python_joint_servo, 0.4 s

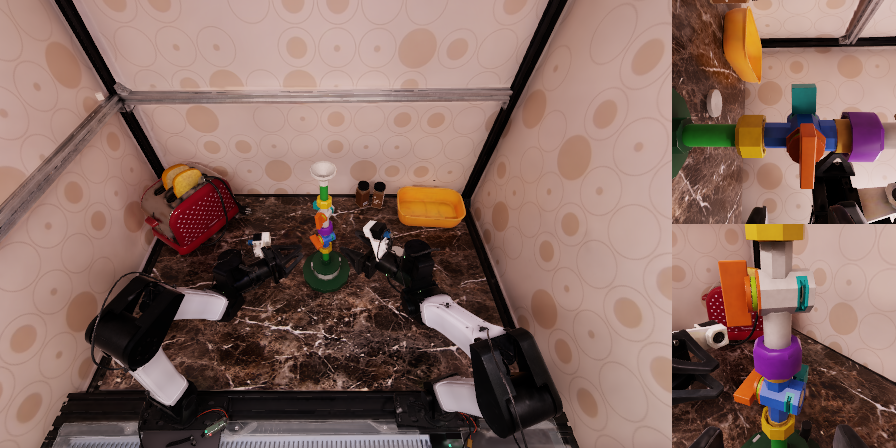R joints 22 75 33 37 -34 -3, 343 -104 237, 63 77 -6, 77 -63 0, 57. L joints -25 98 33 63 34 -89, 353 45 178, 53 -85 -2, 1 -2 100, 29. Camera -131 -52 878, 64 -1 -77, -1 -100 1
right.servo_j([0.381, 1.302, 0.577, 0.652, -0.598, -0.052])
right.gripper.move(0.057)
left.servo_j([-0.434, 1.706, 0.584, 1.091, 0.590, -1.547])
left.gripper.move(0.029)

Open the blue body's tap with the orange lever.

right.gripper.move(0.059)
left.servo_j([-0.440, 1.709, 0.602, 1.097, 0.595, -1.548])
left.gripper.move(0.028)
